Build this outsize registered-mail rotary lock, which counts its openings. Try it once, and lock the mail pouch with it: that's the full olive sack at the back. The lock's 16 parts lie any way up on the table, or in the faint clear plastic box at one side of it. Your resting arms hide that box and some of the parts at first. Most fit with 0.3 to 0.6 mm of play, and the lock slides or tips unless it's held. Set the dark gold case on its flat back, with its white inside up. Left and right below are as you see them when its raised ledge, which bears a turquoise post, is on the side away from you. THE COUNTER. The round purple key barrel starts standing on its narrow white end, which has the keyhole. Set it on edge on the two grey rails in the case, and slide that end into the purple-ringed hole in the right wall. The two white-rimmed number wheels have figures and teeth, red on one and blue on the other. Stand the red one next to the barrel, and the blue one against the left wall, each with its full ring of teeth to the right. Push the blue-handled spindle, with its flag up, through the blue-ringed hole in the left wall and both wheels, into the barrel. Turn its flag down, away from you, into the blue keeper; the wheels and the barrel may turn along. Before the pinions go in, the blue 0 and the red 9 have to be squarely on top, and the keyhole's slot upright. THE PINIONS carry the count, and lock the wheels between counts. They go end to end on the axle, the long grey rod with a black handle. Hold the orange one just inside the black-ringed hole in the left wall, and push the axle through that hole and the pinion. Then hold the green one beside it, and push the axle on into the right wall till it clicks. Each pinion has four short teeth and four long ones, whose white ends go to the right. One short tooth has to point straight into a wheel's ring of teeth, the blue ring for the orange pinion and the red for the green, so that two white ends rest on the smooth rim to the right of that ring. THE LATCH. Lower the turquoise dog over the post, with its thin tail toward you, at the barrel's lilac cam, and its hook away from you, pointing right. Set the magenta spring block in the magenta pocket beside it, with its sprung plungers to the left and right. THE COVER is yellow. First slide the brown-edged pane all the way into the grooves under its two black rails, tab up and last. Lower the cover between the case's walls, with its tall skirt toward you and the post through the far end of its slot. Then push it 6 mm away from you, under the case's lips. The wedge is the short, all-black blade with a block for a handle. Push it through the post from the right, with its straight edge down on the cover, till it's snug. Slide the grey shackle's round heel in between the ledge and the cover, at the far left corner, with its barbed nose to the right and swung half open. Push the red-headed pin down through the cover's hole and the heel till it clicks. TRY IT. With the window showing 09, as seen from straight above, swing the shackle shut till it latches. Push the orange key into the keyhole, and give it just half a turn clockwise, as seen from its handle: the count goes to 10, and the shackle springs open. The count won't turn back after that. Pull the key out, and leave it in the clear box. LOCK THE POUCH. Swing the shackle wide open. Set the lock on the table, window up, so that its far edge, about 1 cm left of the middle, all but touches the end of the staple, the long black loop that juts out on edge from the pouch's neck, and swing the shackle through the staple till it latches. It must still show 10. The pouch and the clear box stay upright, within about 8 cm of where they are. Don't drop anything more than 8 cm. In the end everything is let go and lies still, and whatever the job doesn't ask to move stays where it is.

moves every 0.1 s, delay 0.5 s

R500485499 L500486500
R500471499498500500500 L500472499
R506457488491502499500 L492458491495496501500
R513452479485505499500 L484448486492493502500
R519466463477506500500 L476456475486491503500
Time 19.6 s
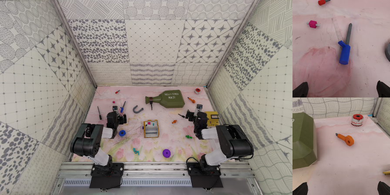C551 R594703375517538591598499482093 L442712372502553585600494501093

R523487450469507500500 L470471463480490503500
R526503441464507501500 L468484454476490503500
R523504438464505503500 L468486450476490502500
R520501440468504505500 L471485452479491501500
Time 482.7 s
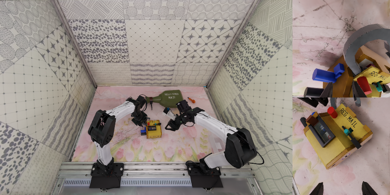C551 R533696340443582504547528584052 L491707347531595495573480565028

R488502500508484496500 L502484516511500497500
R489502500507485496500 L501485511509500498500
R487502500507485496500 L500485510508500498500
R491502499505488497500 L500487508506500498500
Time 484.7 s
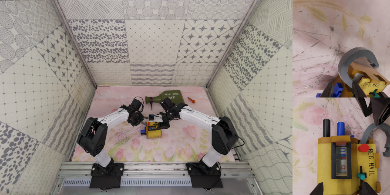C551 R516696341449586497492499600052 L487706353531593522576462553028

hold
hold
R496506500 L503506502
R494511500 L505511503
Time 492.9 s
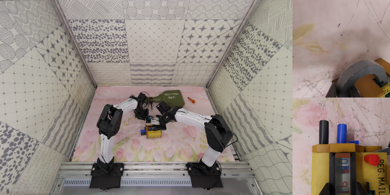C551 R512704340450586496492500600034 L498714362538593495592462488018

R507517490496497494490 L511497501504517498500
R506518490496497494490 L515496501506517496500
R506519489496496495490 L517495501506516495500
R505519488496495495490 L519494502506515494500
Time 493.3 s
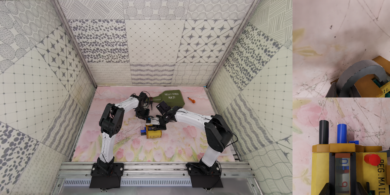C551 R512704340450586496492500600034 L500714363537592488590462478018

R504520487496494495490 L522493502506515493500
R504520486496494495490 L520494502505511493500
R504521486496494495490 L522493502506511492500
R504521485495493495490 L524492503506510491500
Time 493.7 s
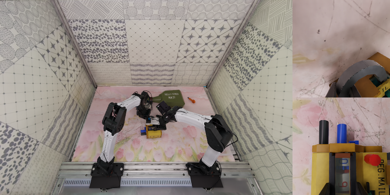C551 R512704340450586496492500600034 L501714363535592485586461467018

R503522484495493495490 L525492503506511491500
R503522484495493495490 L527491503505511490500
R503521484495493495490 L529490503506512489500
R503522484495493495490 L532489503507514488500
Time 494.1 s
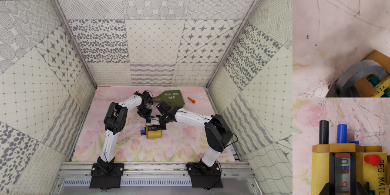C551 R512704340450586496491500600034 L503714363535592483582461458018

R503522484495493495490 L532489504508513488500
R503522484495493495490 L532489504508512488500
R503522484495493495490 L532489504508511487500
R503522484495493495490 L532489504508511487500
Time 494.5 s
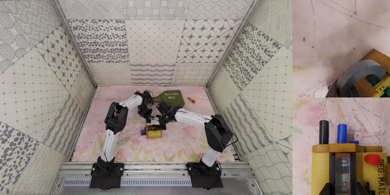C551 R512704340449586496491500600034 L503714363534592481581461456018

R503521484495493495490 L532489504508511487500
R503522484495493495490 L532489504508511487500
R503522484495493495490 L531489504508510487500
R503522484495493495490 L531489504509510487500
